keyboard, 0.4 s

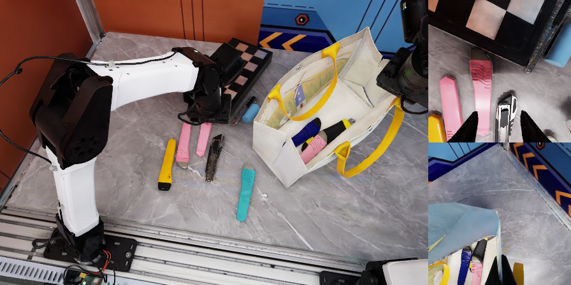R 369 406 397, 39 79 48, 73 5 -68, 4. L -3 607 484, 10 96 27, 99 -7 -13, 49. Camera 687, 0 83 56, 100 0 0

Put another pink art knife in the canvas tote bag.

R> x4
